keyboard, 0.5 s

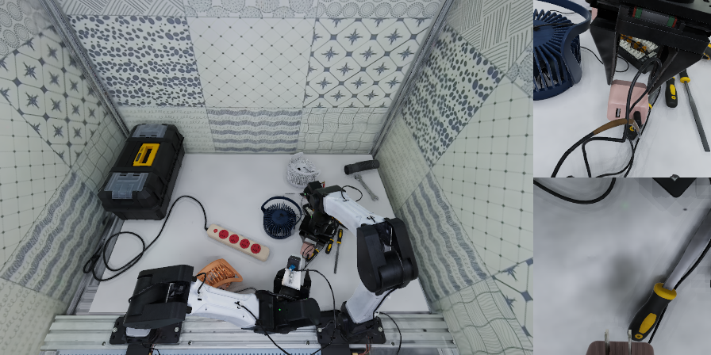R 157 816 357, -12 98 -14, 88 4 -47, 40. L 102 778 247, 35 43 83, 94 -15 -32, 50. Camera 884, 0 78 62, 100 0 0

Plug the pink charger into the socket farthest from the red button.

R> a9 f3 s17 k7 q3 j4 x40 L> d2 f4 s1 i2 e3 j6
